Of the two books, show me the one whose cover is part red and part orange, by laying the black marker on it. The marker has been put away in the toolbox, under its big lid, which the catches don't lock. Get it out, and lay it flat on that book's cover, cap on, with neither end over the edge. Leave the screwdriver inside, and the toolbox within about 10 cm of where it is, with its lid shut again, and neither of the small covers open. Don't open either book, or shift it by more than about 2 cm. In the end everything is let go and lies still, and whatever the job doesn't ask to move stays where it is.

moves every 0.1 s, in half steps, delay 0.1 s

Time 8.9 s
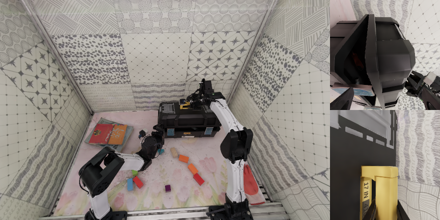C547 R536659413454570555496437577025 L496672376531508595502400507094

R500490502
R500492502
R498494502
R498496502
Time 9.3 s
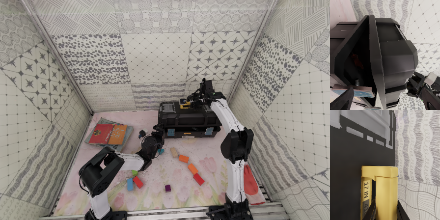C547 R537658414454569555496436577025 L496672376531508595502400507094

R498496502
R498496500
R498496500
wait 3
L509492520504500500500
L518484541508500500500
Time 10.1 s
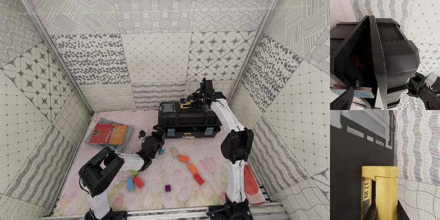C547 R537658414454569556497436577025 L496672376531507595502400507094

L521486559506500500500
L519494565
L512494543504502502500
L507496518504502504500
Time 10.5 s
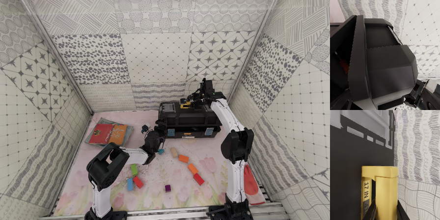C547 R537658413454569556497436577025 L499669385529502596500400502094

L504496500504504506500
L504488496506504504500
L504488496506504502500
L504490498
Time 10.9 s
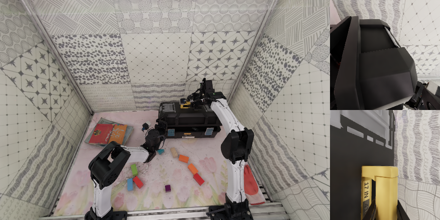C547 R537658413454569556497436577025 L500668387530500596502400500094

R500498500500500500526 L504492498
R502496498500500500526 L504496498
R511484486502500500522 L502496498
R521492471496500500500 L502496498
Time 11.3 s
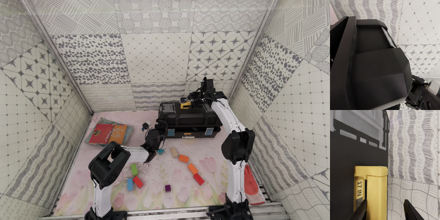C547 R537653414454566559497432573050 L500667387530499595502400498094

R532496454492500502500
R547508440486498501500
R536534454480498501500
R534550450474494503500
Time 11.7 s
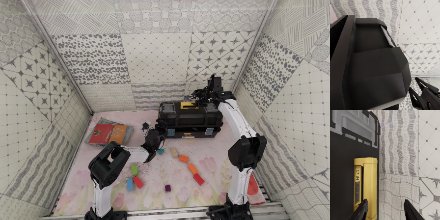C547 R542642407454561565498426567050 L500667387531499595502400498094

R535564442466492504500
R542570428462490506500
R548560418460490508500
R544554410459488510500
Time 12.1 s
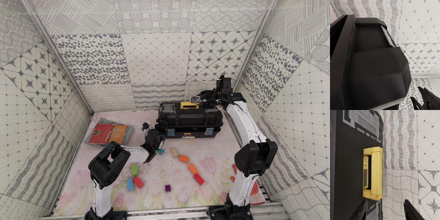C547 R550639401452561563498427568050 L500667387531499595502400498094

R536554412459488510500
R534560412457486512500 L500482500508498500493
R534564414455486512500 L500466500516500501493
R521572435455488510500 L502452510530498499469
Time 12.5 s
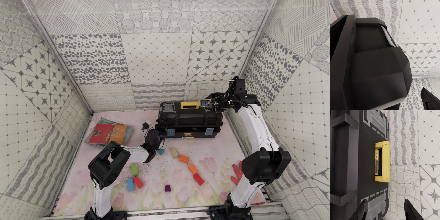C547 R559636390449562560497429570050 L500667387531499595503400498089

R506576456457490510500 L501440520542498500473
R493578472459492510500 L504426536550498498463
R495578482462494508500 L506416546556500499476
R496580490460496508500 L505406554552500499473
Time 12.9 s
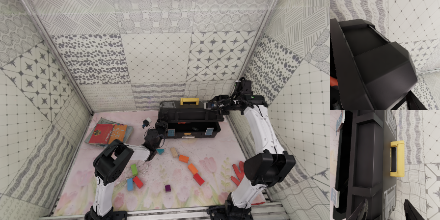C547 R562636386447563556496432573050 L501662391531485594504402483044

R500586494460498508500 L505404556546502498485
R504590500456498508500 L505422554534502500480
R510598502454498508500 L505446554522502501487
R512598505454498508500 L505460552510502500488
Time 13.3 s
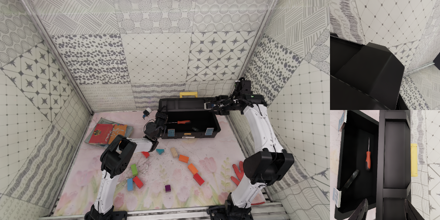C547 R562638386447565554495434575050 L501648401530465589503408462015

R512600503453498510500 L507468552502504500494
R510598498453498510500 L507474558484504501493
R508596498453498510500 L513488563466506500500
R502588492455498510500 L514494547472504501500
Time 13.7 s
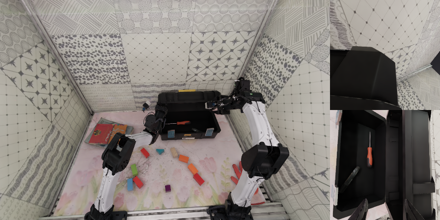C547 R565642389447568550495438578050 L500642410530464588503408461004

R500586490455498510500 L510496545470504501500
R501584488457500510500 L508498540470502501497
R502584490457500510500 L506496542468502500498
R503584488457500510500 L506500536470502501497
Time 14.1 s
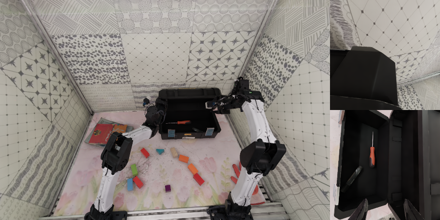C547 R566644391447570548494441580050 L500640417530476592502404474004

R501582488459500510500 L507502524478502501498
R499580486459500510500 L509504518482502501497
R499580486461500510500 L509504518484502501497
R499580486461500510500 L509504520486504501497
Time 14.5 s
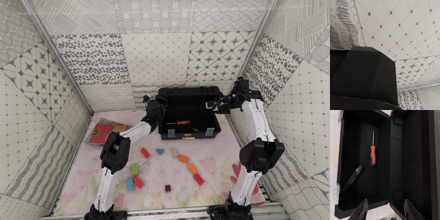C547 R567645391447571547494442581050 L500639421529485594501401484004

R499582488459500510500 L511504521486504501498
R499582488459500510500 L511504521486504501497
R499582488459500510500 L511504519488504501497
R499580484461500510500 L511504513490504502497
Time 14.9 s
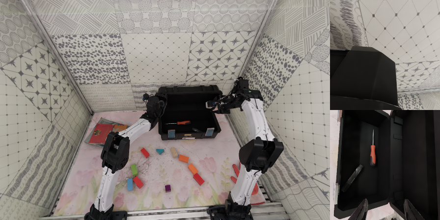C547 R567646392447571546494443582050 L500639424529491595501400491004

R499576484461500510500 L512506507494504502497
R499576484463500510500 L512506503
R497574484463500510500 L512506503
R497570484466500508500 L514504503
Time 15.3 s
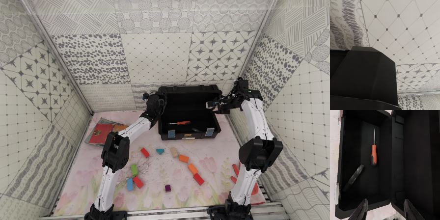C547 R568648392447572544495445583050 L499639425529494596501400493004

R495556484470498507500 L514504503
R495534482478500505500 L512506501
R497512486490500504500 L508504500
R497496488 L506504500
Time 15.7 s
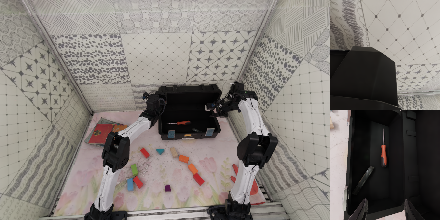C547 R568656391445576534496456590050 L499639426529495596501400494004

R498494494 L506504500
R500494494 L506504498
R500492496 L506504498
R500492496 L506504498
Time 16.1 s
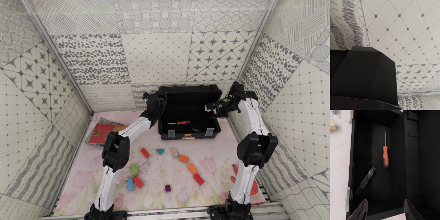C547 R567657391444576533496458590050 L500639426529495595501400494004

R500492498 L506504498
R500492498 L506504498
R500494500 L506504498
L504504498
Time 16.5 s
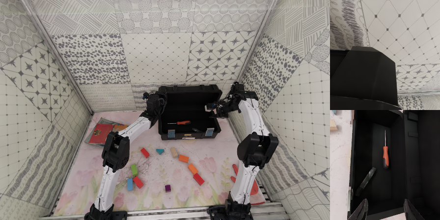C547 R567656390444576534496457590050 L500639426529495595501400494004

L504504498
R502502504 L504504498
L504504498
L504504498
R490524504492508496492 L504504498
R480546505486516493492 L504504498
R468568504481524489500 L504504498
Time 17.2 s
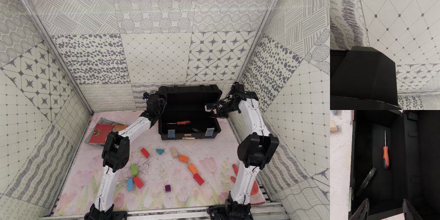C547 R567657390444576533499459591045 L500639426530494595501400494004

R460574506479528485500 L502504498
R464560508483526485500 L502504498
R471558517485528485500 L502504498
R475562519483530485500 L502504500
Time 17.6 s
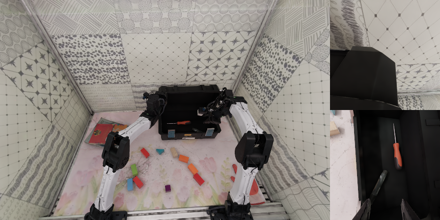C547 R560669388451583527507472596043 L500639426530494595501400494004

R473568519481530485500 L502504500
R471580525477528485500 L502504500
R472598533473528487500 L502504500
R476608537469528486500
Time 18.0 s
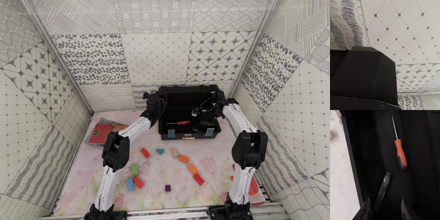C547 R555676390458587526518480596043 L500639426530494595501400494004

R484606543469526488500
R490590544473524489500
R496578536474520491500
R499570522474516491500
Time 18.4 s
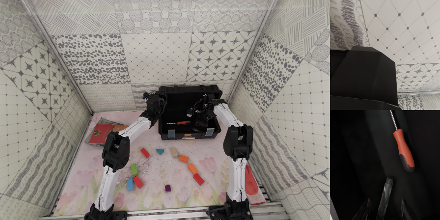C547 R553690397464591518529492595043 L500639426530494595501400494004

R508562506474512493500
R514552499476508493500
R518546493478506493500
R518542493482504493500
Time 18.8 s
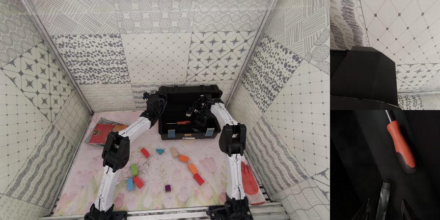C547 R553696400465593513535500594043 L500639426530494595501400494004

R522542491482504493500
R524542493482504493500
R524542495484504493500
R522542495484504493500
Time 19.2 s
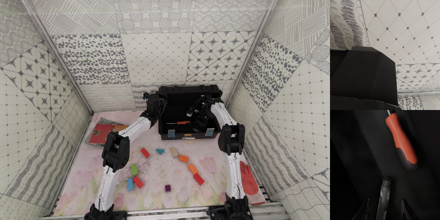C547 R555698400466593510537504593043 L500639426530494595501400494004

R518540491484502493500
R514536493488500493500
R510532492488500493500
R508530492490500494500
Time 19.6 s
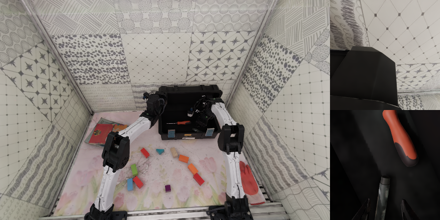C547 R556699400466594507538507592043 L500639426530494595501400494004

R508530492490498494500
R508532492490498494500
R506528494492498494500
R504518494496500496500
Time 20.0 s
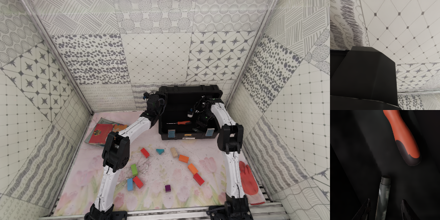C547 R557702400467594505539509592043 L500639426530494595501400493004

R502504498
hold
R500494502
R498494502
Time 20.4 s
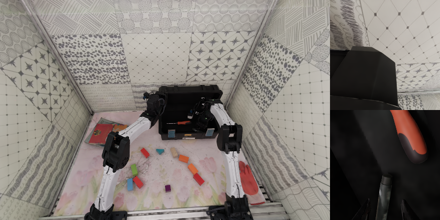C547 R558704399469595503539510591043 L500639426530494595501400493004

R498494502
R498488504
R498486506
R498484504
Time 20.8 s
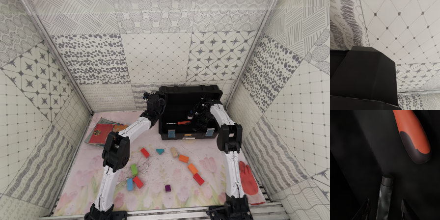C547 R558705399469595502539511591043 L500639426530494595501400493004

R498486504
R498486502
R500488502
R500494500
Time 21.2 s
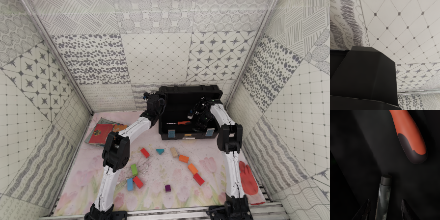C547 R558704399469595504539509592043 L500639426530494595501400493004

hold
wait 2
R498518496498498498500
R498538492496498494500
R498548492496500494500
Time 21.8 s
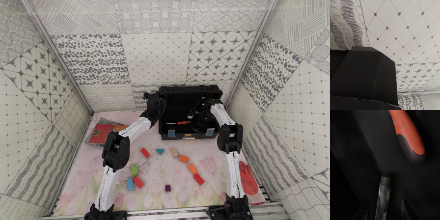C547 R558704399469595503539509592043 L500639426530494595501400493004

R502550496498500494500
R498544504
R496540510
R494526510
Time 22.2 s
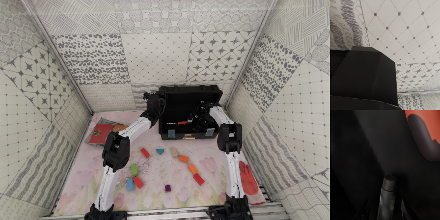C547 R558712397471596501539511591043 L500639426530494595501400493004

R494516508
R494512506
R496512502
R496512500
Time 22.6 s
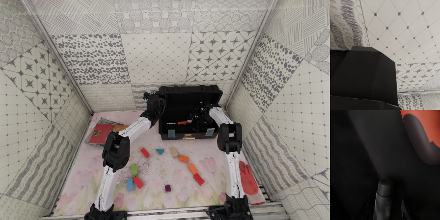C547 R558713398471596503539509592042 L500639426530494595501400493004

R496510498
R496510496
R498510496
R498510496496500500460
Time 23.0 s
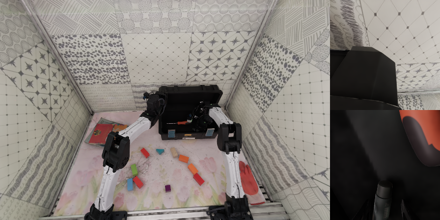C547 R558713399472596504539508592042 L500639426530494595501400493004

R498510496496500500460
R500508496498500500480
R502508496498500500482
R504508496498500500482
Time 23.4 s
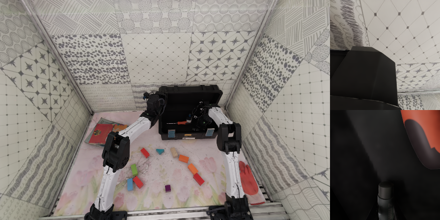C547 R557713399472596503539508592019 L500639426530494595501400493004

R504508498498500500482
R498484504504500500490
R492460510510500500490
R484426507520500501490
R476394507530500501490
R472352507538500504490
R471322519548500506490
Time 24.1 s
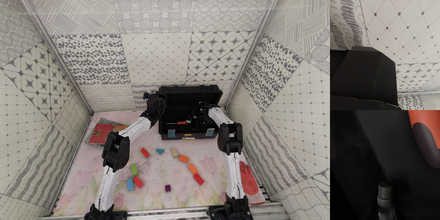C547 R556709396472596505539506592019 L500639426530494595501400493004

R483360523540500506490
R487368519534500506490
R487376517528500507490
R486368503528500509490
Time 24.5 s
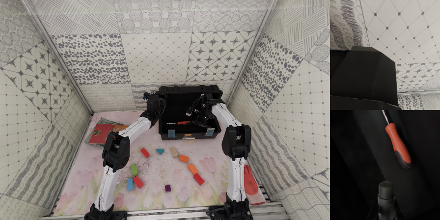C547 R553690398470593521539491592019 L500639426530494595501400493004

R482348491530500509490
R485370485526500509490
R484404491520500509490
R488442497512500507490
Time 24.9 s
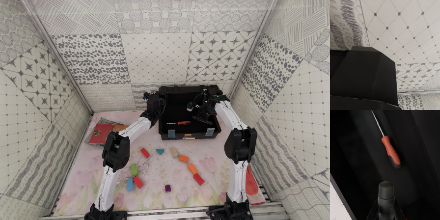C547 R552676397469590530539484590019 L500639426530494595501400493004

R490466502508500506490
R490468504508498506490
R490468504508498506490
R492468504508498504490
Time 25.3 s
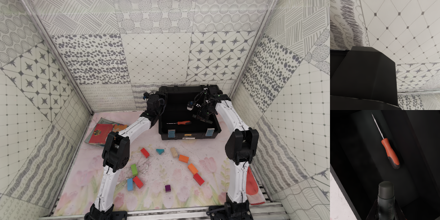C547 R552674397468590531540483590019 L500639426530494595501400493004

R494470504508500504490
R496476502506500502490
R498484500
R500490500
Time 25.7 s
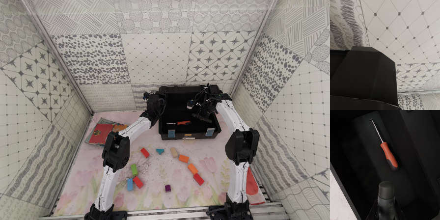C547 R551671397466588532540482590019 L500639426530494595501400493004

R500494500
hold
hold
hold
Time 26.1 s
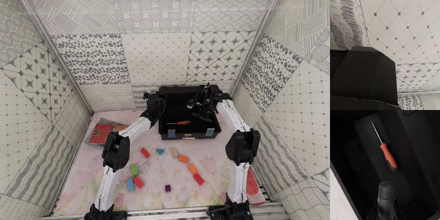C547 R551670397466588533540481590019 L500639426530494595501400493004

hold
R488488493494504506490
R479474483485506511490
R462468466477512521490
R448482449465514526490
R443516433450516532490 L503502486508500500509
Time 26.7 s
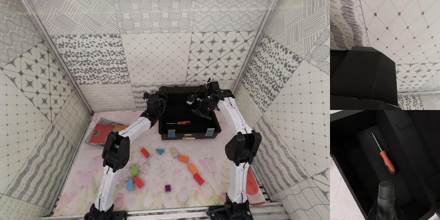C547 R547660395462585535544484588019 L500639426530494595501400493004

R441522427446518533490 L507504472516500501500
R443520429446520535490 L508508454526500501500
R443514429448520536490 L507510444532500500500
R445498429450520538490 L507512438536500498500
